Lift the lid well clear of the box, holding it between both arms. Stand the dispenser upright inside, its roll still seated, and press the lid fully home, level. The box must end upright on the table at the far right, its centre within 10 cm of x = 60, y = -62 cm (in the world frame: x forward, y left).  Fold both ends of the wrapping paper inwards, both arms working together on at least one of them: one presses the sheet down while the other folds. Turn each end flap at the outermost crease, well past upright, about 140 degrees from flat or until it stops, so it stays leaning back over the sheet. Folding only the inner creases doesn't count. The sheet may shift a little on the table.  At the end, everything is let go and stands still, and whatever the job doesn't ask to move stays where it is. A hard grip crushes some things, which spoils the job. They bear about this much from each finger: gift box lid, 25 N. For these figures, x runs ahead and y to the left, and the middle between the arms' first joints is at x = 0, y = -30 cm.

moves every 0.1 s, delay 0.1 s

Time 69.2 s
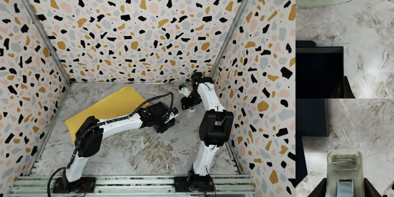C550 R563682386490598516589502546055 L535691356556578527546498411003

R504483508507501499490 L542503480501500499499
R504485508506501499490 L538504481
R503487507506501499490 L536508481502500500499
R502488507505501500490 L531510483
R502488507505500500490 L525507489
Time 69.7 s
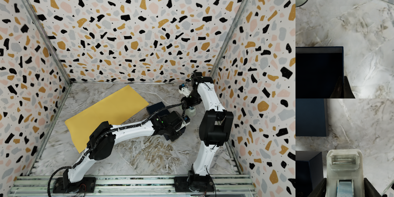C550 R564683386490598515589502546055 L549696347555579525544498410003

R502490506505500500490 L517509494502499499499
R502490506505500499490 L512508500502498499499
R501490506505500499490 L512507502503498498499
R501490506505500499490 L512502503503499497499
R502490506505500500490 L511500503503499497499
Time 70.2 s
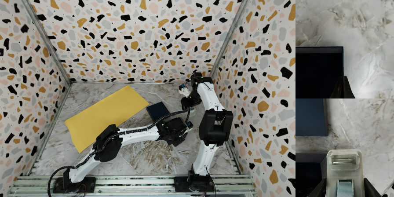C550 R564683385490598514589502546055 L551704345552582525544499410003

R502490506505500500490 L511498502503499496499
R502491505505500500490 L510498502503499496499
R501491506505500500490 L510500502503500496499
R501491506505500500490 L508504501503500497499
R501489507505500500490 L506508501503500498499
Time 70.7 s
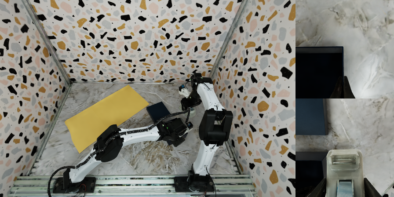C550 R564684385490599513589503546055 L552705345552581526544499410003

R501489507505500500490 L505509501
R501489507505500500490 L506506501
R502488507506500500490 L507502501
R502487507506500500490 L507500501
R501487507506500500490 L506500501
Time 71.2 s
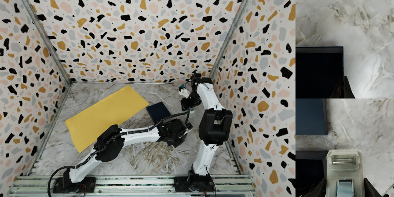C550 R564685385490599513589503545055 L552707345552581526545500410003

R500487506506500500490 L506501501
R500487506506500500490 L506501501
R501487506505500500490 L506501501
R501487505505500500490 L506501501
R501487505505500500490 L506501501
R501487506506500500490 L505500500
R501487506506500500490 L505500499
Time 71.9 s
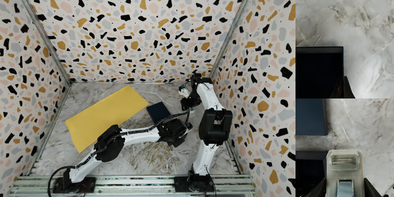C550 R564685385490599513589503545055 L552707346553581526545500411003

R501487506505500500490 L504500499
R501487505505500500490 L504500499
R500487505505500500490 L504500499
R500487506506500500490 L504499499
R501487506506500500490 L504499499
R501487506505500500490 L504499499
R501487505505500500490 L504499499
R501487505505500500490 L504499499
R501487506506500500490 L504499499
R501487506506500500490 L504499499
R500487506506500500490 L503500499
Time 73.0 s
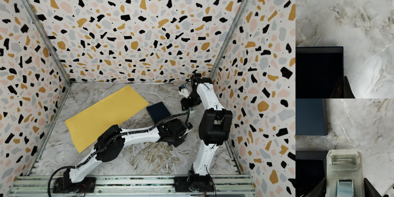C550 R564685385490599513589503545055 L553707346553580527545501411003

R500487505505500500490 L502500499
R501487505505500500490
R501487505505500500490
R501487506506500500490
R501480509508500499490 L500500500500500500518
R502474511511500499490 L499499500500500501518
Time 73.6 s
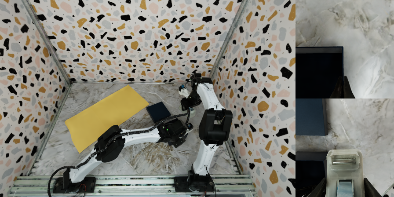C550 R564685385490599513589503545055 L553707345554580528545501411006

R502474511511500499490 L499497499500500500533
R502474510510500499490 L498495499500500500521
R502474509510500499490 L498485498500500500522
R502475509510500499490 L497475498500500500512
R502475509510500499490 L497461498499500500507
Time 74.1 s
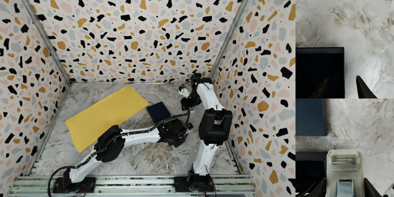C550 R564685386491599513589502545055 L553707345553580528545501411049

R502475509510500500490 L497446498
R502475508509500500490 L498440499500501499500
R501475508509500500490 L494445498499501501500
R500475508509499499490 L482455507499501500500
R500475509510499499490 L471465516500501499500
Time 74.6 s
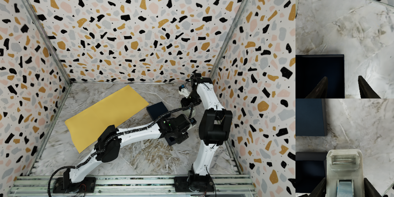C550 R564685386491599514589502545055 L555692346555579529545501411050

R501475509510500500490 L468476517
R502475509510500500490 L464477525501500498510
R502475508509500500490 L466475529502501495510
R501475508509499500490 L464477528502502494506
R500475508509499500490 L476474521502502493500
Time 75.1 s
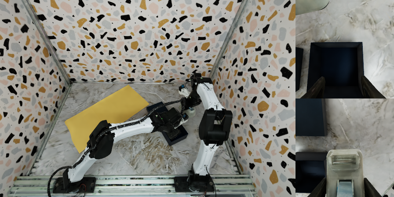C550 R564685386491599514589502545055 L540694355550582528546503411060

R500475509510500500490 L478473522503503492506
R500475509510500500490 L477474522503503491506
R501475509510500500490 L470477524502503492500
R501475508509500500490 L476475521502503492500
R501475508509499500490 L476474523503503492507
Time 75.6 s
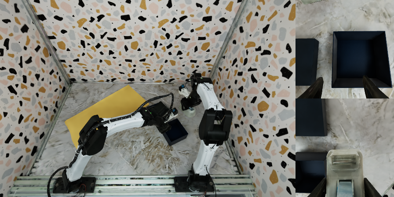C550 R564685386491599514589502545055 L529695365552580529547502412065

R500475508509499500490 L475475522503504492507
R500475509510499500490 L470478523503504493500
R500475509510500500490 L477477519503503493500
R501475509510500500490 L476477521503503493506
R501475508509500500490 L475477520503504493506
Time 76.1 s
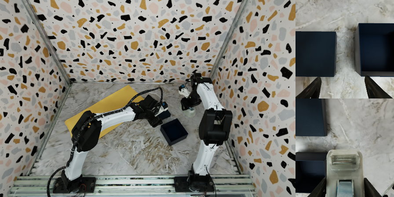C550 R564685386491599514589502545055 L518695375554578530547501412074

R501475508509499500490 L470479522503504493500
R500475508509499500490 L476478518503503494500
R500475508509499500490 L475481519503503494507
R500476508509500500490 L476485518502504494507
R500476508510500500490 L471490520501504494500
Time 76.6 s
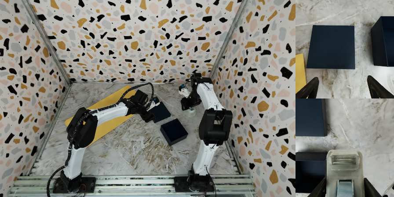C550 R564685386491599514589502545055 L508697383556577531547501412083

R500476508509500500490 L477488516501504495500
R498478506510499499490 L483501512501503495500
R495479504510499499490 L492515504500504496500
R496480504510499499490 L497520499500505497500
R493479497510499499490 L500513498499504497500
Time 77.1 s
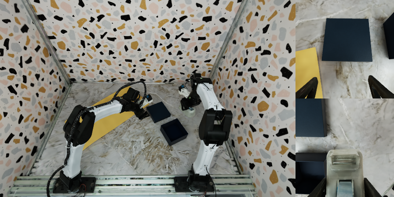C550 R563686386491599514589501546055 L500701389558576531547501412083

R492477491510500498490 L502505498499504497500
R488475481510501498490 L502498499499503497500
R485474477510501499490 L501497499499502497500
R482475473509501500490 L500498498499502497500
R481478472509502500490 L500498498499502498500
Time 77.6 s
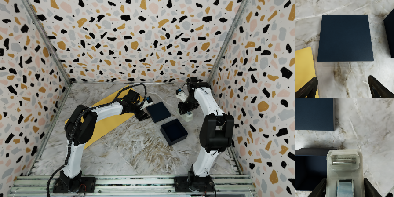C550 R558685376492599515588500547055 L500703389559575531546501411083

R480481471508502500490 L500498497498502498500
R479484470507502501490 L501497497498502498500
R480484471507503501490 L501496497498502498500
R483485474506503501490 L501495497499502497500
R487485481507503501490 L502495497499502497500
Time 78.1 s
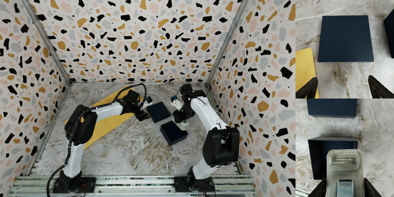C550 R549684361492599514588500548055 L500703389559575531545501411083

R490489486506503501490 L502494497499502497500
R493492488505503501490 L502494497498502497500
R493494491505503501490 L502494497498501498500
R495491496506502501490 L502494496498502498500
R497492502507502501490 L501494497498501497500
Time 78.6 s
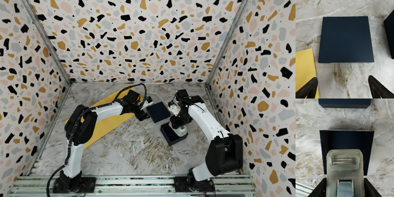C550 R545686354492599512589501546055 L500703389559574532545502411083

R498493506507502501490 L500493498499501497500
R499495507507501501490 L501493497499501497500
R498496507506501501490 L502493497499501497500
R498497507506500501490 L501493497498501498500
R498497507506500501490 L500493497498501498500
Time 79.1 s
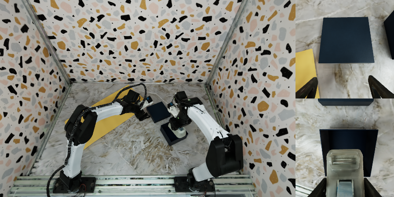C550 R545688354492599513589501545055 L501703390559574532545502411083

R498495507506500501490 L500493497498501498500
R498493507506500501490 L500493497498501498500
R499491507506500501490 L500493497498501498500
R499491506505500501490 L500493497498501498500
R499491506505500501490 L500493497
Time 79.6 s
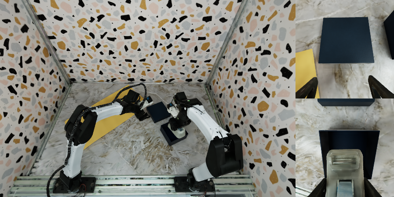C550 R544689354492599513589501545055 L501703389560574531545501411083

R499492505505500501490 L501493498
R499492505505500501490 L501493499
R499491505505500501490 L501492500
R499491506505500501490 L501492500
R499491506505500501490 L501492501
